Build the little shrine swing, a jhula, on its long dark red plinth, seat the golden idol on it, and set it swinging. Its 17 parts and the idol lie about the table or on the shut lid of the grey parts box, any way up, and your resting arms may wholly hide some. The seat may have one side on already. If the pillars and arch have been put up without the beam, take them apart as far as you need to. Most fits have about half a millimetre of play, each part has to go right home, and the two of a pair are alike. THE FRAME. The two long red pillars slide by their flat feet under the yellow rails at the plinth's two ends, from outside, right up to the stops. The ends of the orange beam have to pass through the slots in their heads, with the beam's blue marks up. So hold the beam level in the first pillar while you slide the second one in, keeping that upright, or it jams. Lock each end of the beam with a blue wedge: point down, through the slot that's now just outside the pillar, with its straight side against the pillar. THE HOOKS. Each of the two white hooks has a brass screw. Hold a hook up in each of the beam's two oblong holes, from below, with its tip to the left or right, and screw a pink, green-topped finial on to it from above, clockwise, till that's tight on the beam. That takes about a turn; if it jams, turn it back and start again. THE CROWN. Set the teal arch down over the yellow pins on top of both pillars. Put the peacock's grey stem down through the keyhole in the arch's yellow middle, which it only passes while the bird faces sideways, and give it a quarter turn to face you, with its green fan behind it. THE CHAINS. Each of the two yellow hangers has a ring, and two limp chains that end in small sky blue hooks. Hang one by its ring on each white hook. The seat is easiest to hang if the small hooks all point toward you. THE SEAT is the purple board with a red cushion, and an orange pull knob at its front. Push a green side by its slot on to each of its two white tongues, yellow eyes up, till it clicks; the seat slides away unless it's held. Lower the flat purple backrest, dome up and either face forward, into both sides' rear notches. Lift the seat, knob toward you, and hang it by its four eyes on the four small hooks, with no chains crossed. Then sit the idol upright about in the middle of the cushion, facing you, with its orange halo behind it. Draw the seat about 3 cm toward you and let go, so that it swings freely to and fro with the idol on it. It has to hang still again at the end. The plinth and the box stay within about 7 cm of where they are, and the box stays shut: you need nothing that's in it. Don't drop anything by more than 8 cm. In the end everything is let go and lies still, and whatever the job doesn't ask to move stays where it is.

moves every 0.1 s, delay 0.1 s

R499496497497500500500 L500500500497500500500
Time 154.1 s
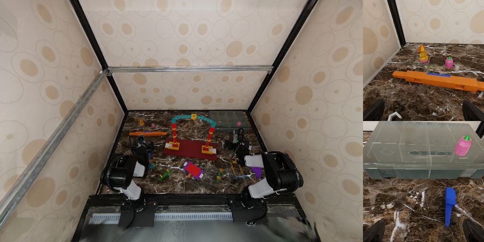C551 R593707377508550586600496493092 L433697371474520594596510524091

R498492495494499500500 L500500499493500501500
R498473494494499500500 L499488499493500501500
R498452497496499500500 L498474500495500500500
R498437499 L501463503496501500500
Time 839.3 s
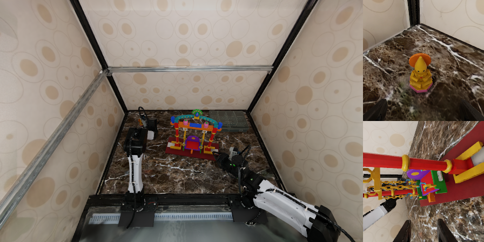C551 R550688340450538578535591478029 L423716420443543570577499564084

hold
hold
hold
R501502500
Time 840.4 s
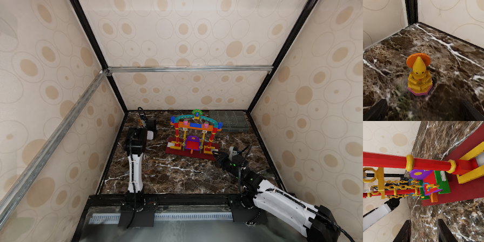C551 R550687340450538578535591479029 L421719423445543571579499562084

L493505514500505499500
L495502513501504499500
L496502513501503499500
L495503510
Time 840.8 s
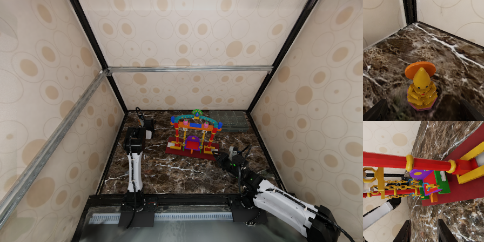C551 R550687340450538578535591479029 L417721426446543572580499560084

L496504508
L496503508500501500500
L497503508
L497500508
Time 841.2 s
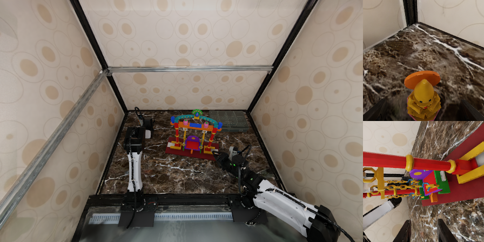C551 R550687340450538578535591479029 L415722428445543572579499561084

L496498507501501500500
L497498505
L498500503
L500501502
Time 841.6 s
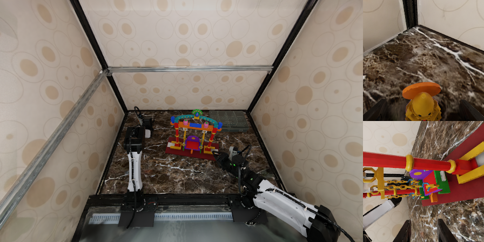C551 R550687340450538578535591479029 L414722429445542572579500561084

L501500502
L501500502
L501500502
L501500502
L501499502
L501499502
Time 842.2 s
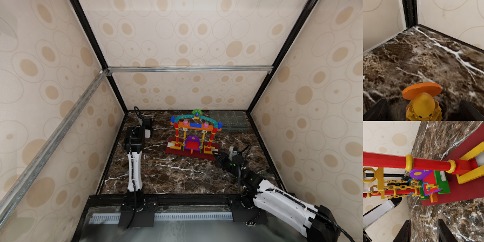C551 R550688340450538578535591479029 L414722430445542572580499561084

hold
hold
hold
hold
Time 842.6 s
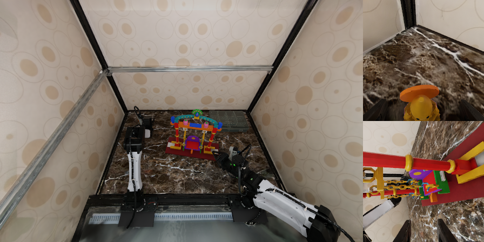C551 R550688340450538578536591479029 L414722430446542573580499560084

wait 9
L500500499500499500460
L500500499500499500460
L500500499500499500461
L500500499500499500481
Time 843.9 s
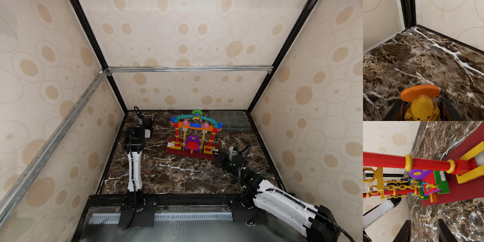C551 R550688340450538578536591479029 L414722430446542573580499560041

L500500499500500500486
L500500499500500500487
L500500499500500500487
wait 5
L503491497
L507481495
L509471491500501500490
L509461488501501500490
L517451482505504500490
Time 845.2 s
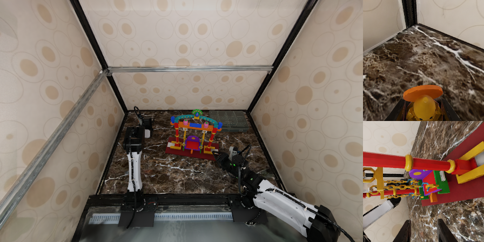C551 R550688340450538578536591479029 L414721427446544571580501560040

L526444479511507500490
L538452466511511500490
L545460460511514500490
L548468454509515500490
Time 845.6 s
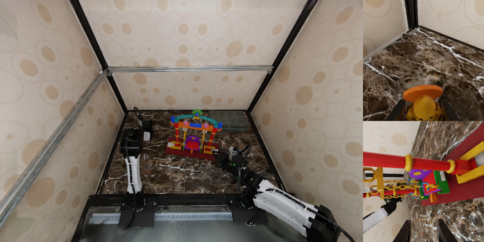C551 R550688340450538578536591479029 L422713414451543576584500555040

L549470453508515499490
L548471453508515499490
L547471453509515499490
L543474452508513499490
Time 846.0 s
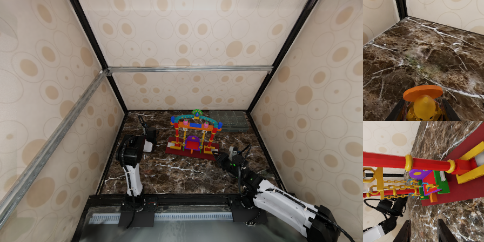C551 R550688340450538578536591479029 L436711395462544581591500542040

L540477450508511498490
L538483448505510499490
L536488445502509500490
L534491445502508500490
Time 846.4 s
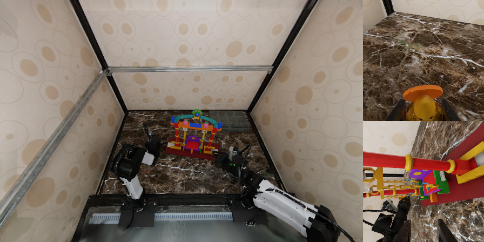C551 R550688340450538578536591479029 L449709376474544586596501528040

L531493444501507500490
L529496444500507501490
L527497443500506502490
L535492451501507500490
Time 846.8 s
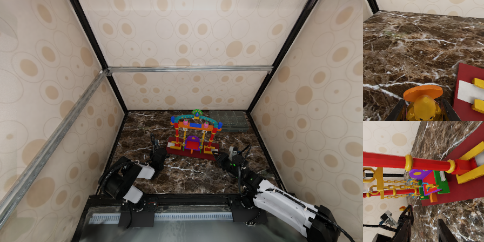C551 R550688340450538578536591479029 L463707359487542590599501514040

L541487458503507498490
L549490465502509499490
L554493470501509500490
L560491477501510499490
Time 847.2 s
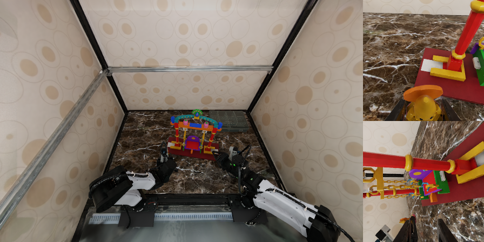C551 R550688340450538578536591479029 L481704345503541591600499497040

L563490481501511498490
L562489490501513497490
L562488498502516496490
L555490510502515497490
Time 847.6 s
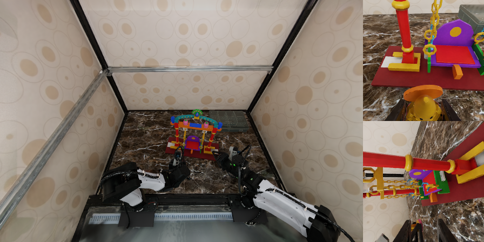C551 R550688340450538578536591479029 L504702341520541589598497480040

L553490516502515497490
L546491519502513498490
L539491521502511498490
L527493519502508498490
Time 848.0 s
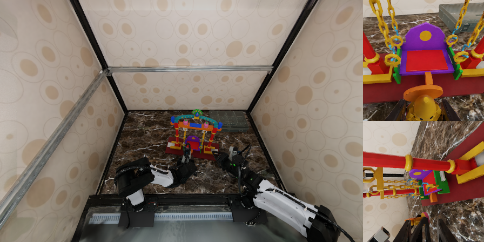C551 R550688340450538578536591479029 L515703346528541587596497471040

L519495518502505498490
L511498516501503499490
L508500514501502500490
L506498510501502500490
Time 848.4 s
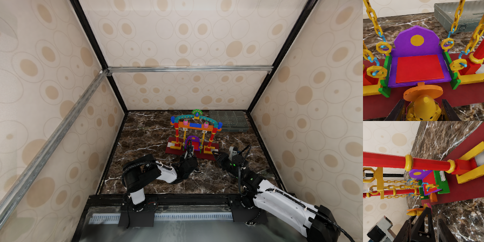C551 R550688340450538578536591479029 L517705351528542586595499469040

L506497506
L507494504
L507493503
L506493503
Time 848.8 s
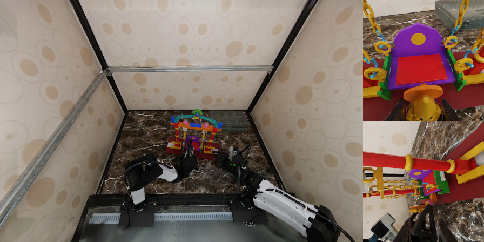C551 R550688340450538578536591479029 L517706352528542586595500469040

L506492503
L506493503
L506493503
L505493503
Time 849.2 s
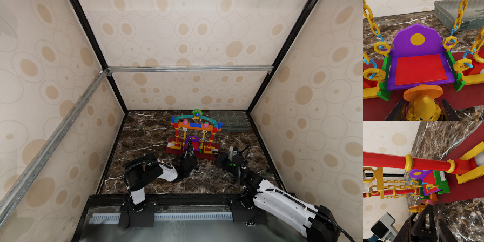C551 R550688340450538578536591479029 L517706352529542586595500468040

L504494502
L503496501
L501498501
hold
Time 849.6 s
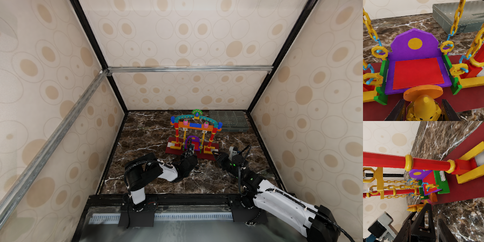C551 R550688340450538578536591479029 L518704353531541586594499467040

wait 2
L501500503
L502499506499500500490
L504499512
L504501516
L503505518498500502490
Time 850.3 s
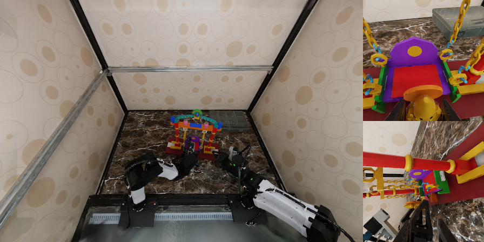C551 R550688340450538578536591479029 L520702358531539587595496468040

L502508518498500503490
L503508518498501503490
L503509517498501503490
L503508515498501503490
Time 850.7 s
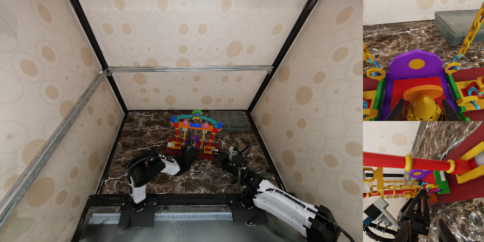C551 R550688340450538578536591479029 L521702364530539587595496469040

L503508513498501503490
L503507510498501503490
L501508508498501503490
L500509507498501503490
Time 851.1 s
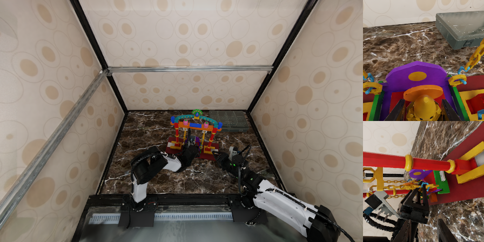C551 R550688340450538578536591479029 L522702368530539587595496469040

L499510505498501503490
L499509503498500502490
L500507501
L501508500
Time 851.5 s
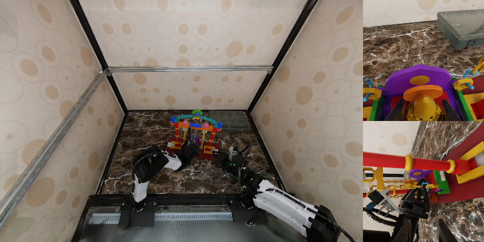C551 R550688340450538578536591479029 L522704370529540587595497469040

L501509499
L500509499
L499507499
L500505499
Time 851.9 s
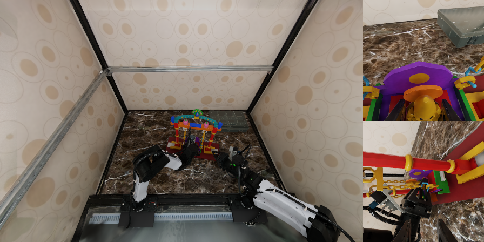C551 R550688340450538578536591479029 L522705370529541587595498469040

L500504499
L500504499
L500504499
L499503499
L499503499
hold
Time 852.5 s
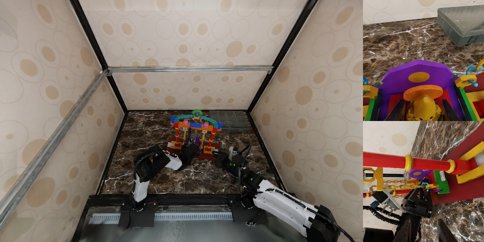C551 R550688340450538578536591479029 L522706370529541587595498469040

L499502499
L499502499
L499502499
L499502499
L499502499
L499502499
L499502499
L499502499
L499502499
L499502499
L499502499
L499502499
hold
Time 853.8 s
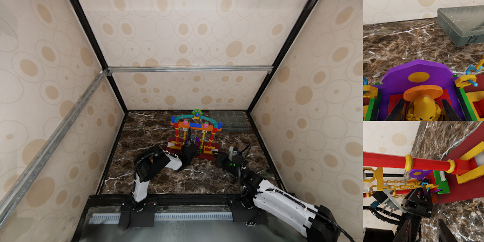C551 R550688340450538578536591479029 L521706370529541587595498469040

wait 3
L500501500499500501490
L499502499
L499503500
L499504500
L499505500
L499506500
L500504500
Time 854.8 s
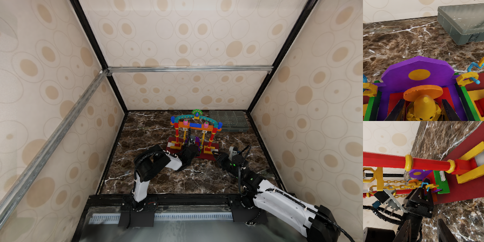C551 R550688340450538578536591479029 L521708370529542586595498469040

L500502500
hold
hold
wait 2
L500500500500500500514
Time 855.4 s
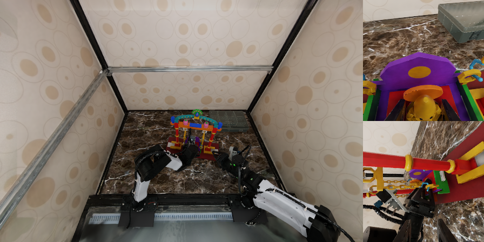C551 R550688340450538578536591479029 L521708370528542586595499469040

L500500500500500500512
L500500500500500500509
hold
L497498497
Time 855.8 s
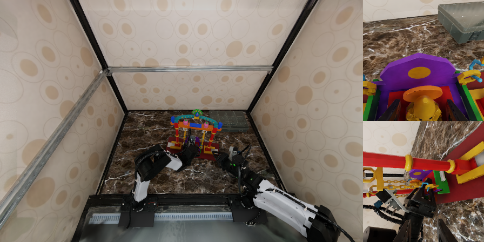C551 R550688340450538578536591479029 L521708370529542586595498469052

L495495494500499501500
L494495490
L495491488
L494487486501498500500
L496486483
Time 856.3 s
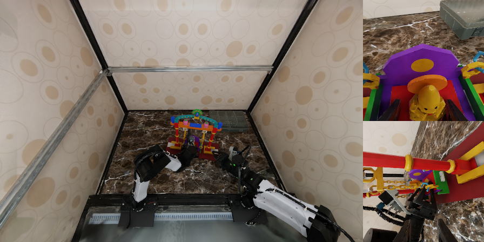C551 R550688340450538578536591479029 L519708367528543586595499470052

L494489480500497501500
L491493479499497503500
L486499475496494505500
L482502471493492507500
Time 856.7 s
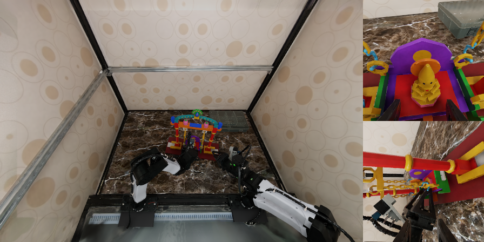C551 R550688340450538578536591479029 L518707361527544586596499470052

L485497469491490506500
L487493471491489505500
L489491477493490505500
L492493482494491504500
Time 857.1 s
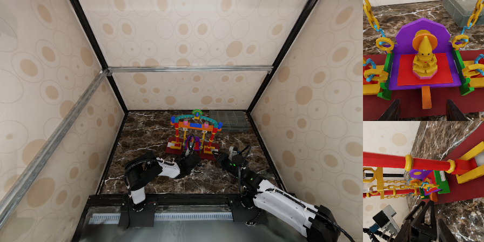C551 R550688340450538578536591479029 L517707352521552583597499476052

L492496485495493504500
L492499486496494505500
L493497488497496504500
L495494490498496503500
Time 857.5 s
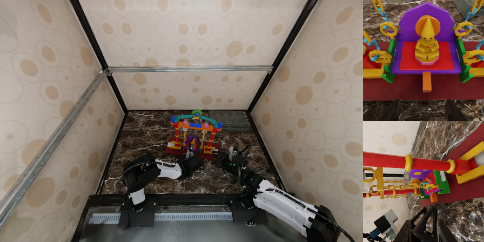C551 R550688340450538578536591479029 L516709348516558580598500481052

L496492493499497503500
L500487497501498500500
L503484500503498498500
L503484501503499498500
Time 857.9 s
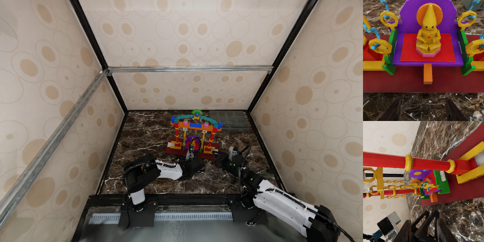C551 R550688340450538578536591479029 L515710346514560579598500482052

L503484501503499498500
L503484501503499499500
L503484501503499499500
L503484501503499499500
L503484501503499499500
L502487501503499499500
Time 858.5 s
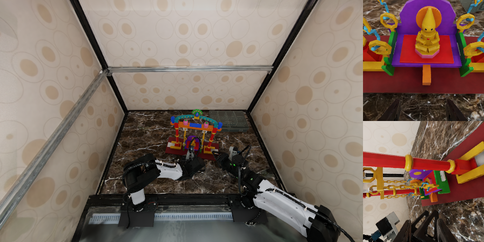C551 R550688340450538578536591479029 L517707347516558580598498482052

L499493500
L497499499
L497502499
L498502499
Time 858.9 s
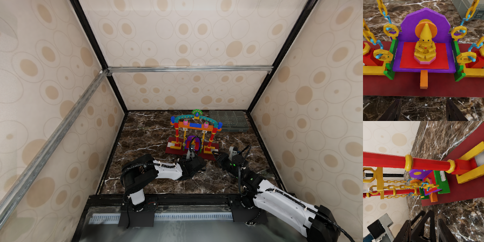C551 R550688340450538578536591479029 L516706347515557581599499483052

hold
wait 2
L504507505500502499500
L508512510499503499500
L510517516499503498500
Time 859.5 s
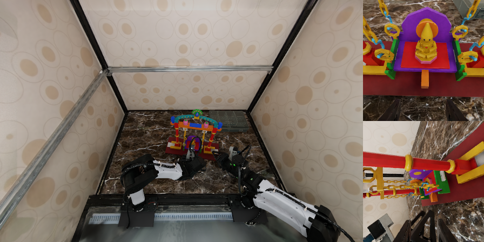C551 R550688340450538578536591479029 L517705347516556581598498483052

L510522518499504499500
L510519516499504499500
L510514514499504499494
L510511513499504499494
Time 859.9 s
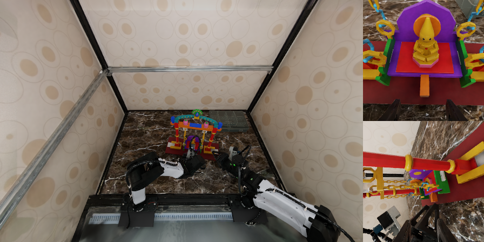C551 R550688340450538578536591479029 L518710351516557581598498482049

L509511513499503499500
L507512511499503499500
L505511510499502500489
L504510511499502500489
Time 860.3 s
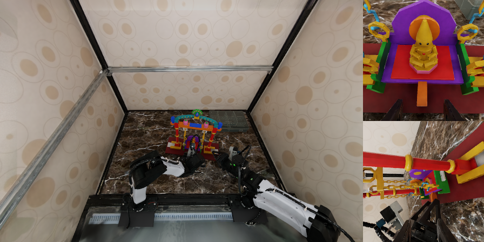C551 R550688340450538578536591479029 L519712354516556581598498482041

L503509512499501500495
L504508510
L505507507
L505507505
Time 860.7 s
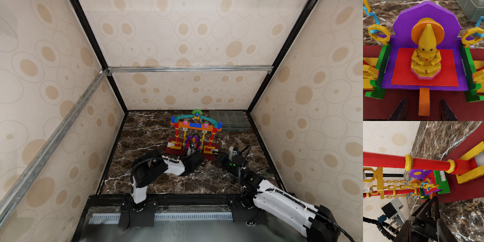C551 R550688340450538578536591479029 L519712356515556582599498483036

L504508504
L503508504
L503508504
L503507503
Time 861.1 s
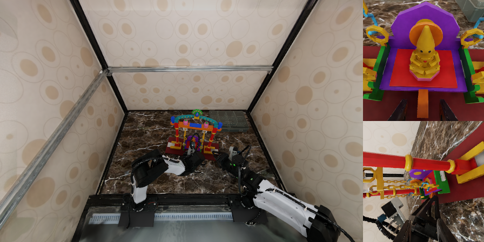C551 R550688340450538578536591479029 L519713357515557581598498483036

L503504502
L503501501
L502499501
hold
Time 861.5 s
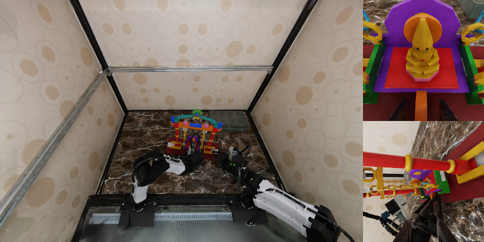C551 R550688340450538578536591479029 L520713357517557580598498481036

hold
hold
hold
L499501500500499500464
L499501500501499500464
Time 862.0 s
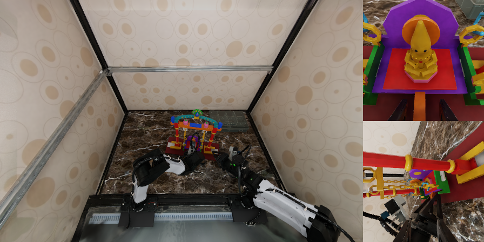C551 R550688340450538578536591479029 L520713357517557580598498481014

L499500500501499500486
L499500500500499500488
L499500499500499500488
L499500499500499500488
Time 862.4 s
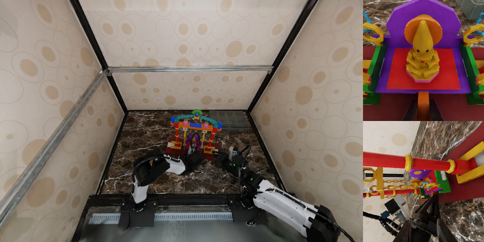C551 R550688340450538578536591479029 L520713357516557581598498481012

hold
hold
hold
hold
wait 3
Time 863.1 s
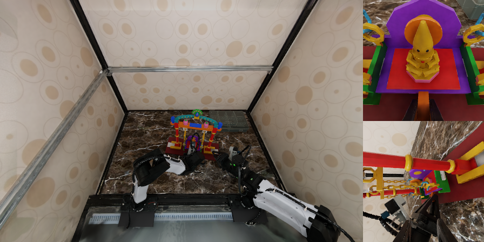C551 R550688340450538578536591479029 L519713357516557581598499482012

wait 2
L500502499
L499503499
L498504496497501501490
L497506494496501502490
L496505490493501502490
L496504487491501502490
L496504485490501502490
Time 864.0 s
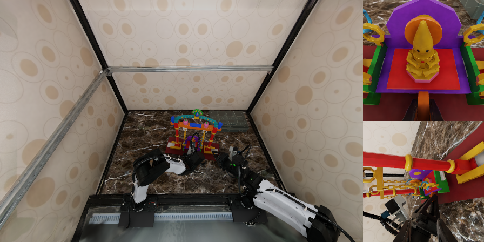C551 R550688340450538578536591479029 L518713357514558581599499484012

L496503482489502502490
L497503481489503502490
L497502480488504502490
L498502480488504502490
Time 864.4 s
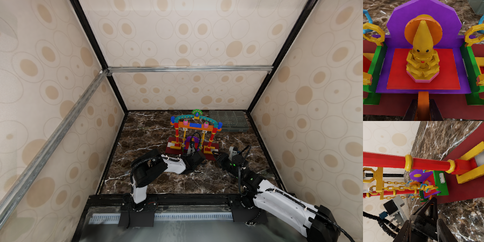C551 R550688340450538578536591479029 L517713355512562577599500485012

L499502480488504502490
L499503483490504502490
L499502484491503501490
L499501484492503501490
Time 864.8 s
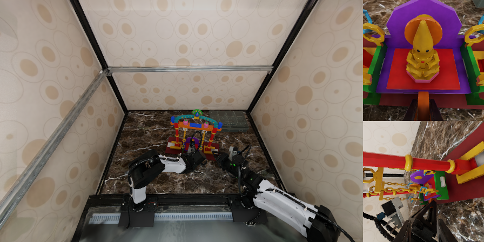C551 R550688340450538578536591479029 L517712352511567574599500485012

L501501486493503500490
L502500487494504499490
L502501489494504499490
L501501490495504499490
